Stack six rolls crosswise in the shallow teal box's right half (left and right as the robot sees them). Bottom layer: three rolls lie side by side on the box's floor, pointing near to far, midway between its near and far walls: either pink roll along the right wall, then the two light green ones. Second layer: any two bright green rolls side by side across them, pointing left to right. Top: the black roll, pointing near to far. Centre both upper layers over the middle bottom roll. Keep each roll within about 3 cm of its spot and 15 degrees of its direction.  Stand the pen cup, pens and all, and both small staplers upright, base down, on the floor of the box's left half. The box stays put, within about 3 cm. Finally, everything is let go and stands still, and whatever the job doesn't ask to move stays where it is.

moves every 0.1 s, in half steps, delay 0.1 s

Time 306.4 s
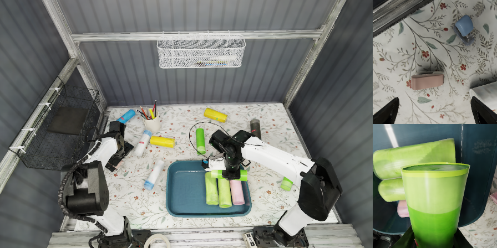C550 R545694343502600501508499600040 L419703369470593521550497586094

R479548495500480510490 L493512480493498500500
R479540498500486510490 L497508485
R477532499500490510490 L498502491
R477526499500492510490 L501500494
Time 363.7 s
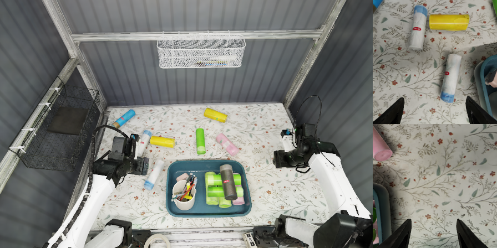C550 R601682354500593536600499502062 L450679352507583555599502485080

L509484508508502494500
L504492505
L502496503
hold
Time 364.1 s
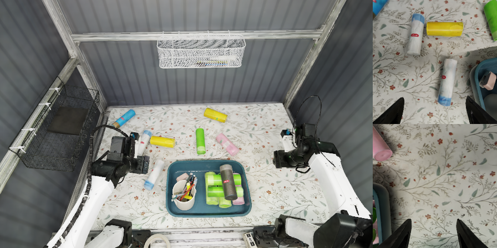C550 R601682354500593536600499502062 L451678353509581558599500484080

hold
hold
hold
hold
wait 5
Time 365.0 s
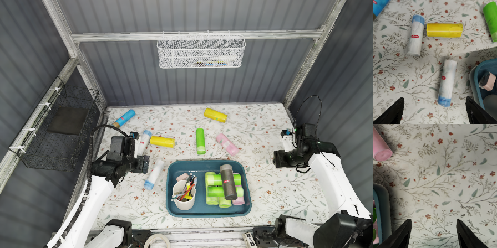C550 R601682354500593536600499502062 L451677354509581558599500484080

hold
hold
hold
hold
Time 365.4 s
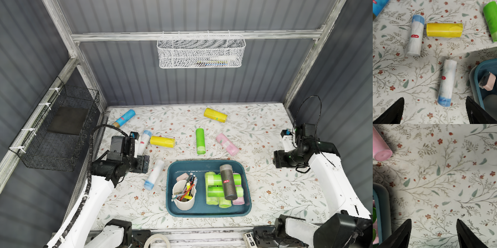C550 R601682354500593536600499502062 L451677354509581558599500484080

done
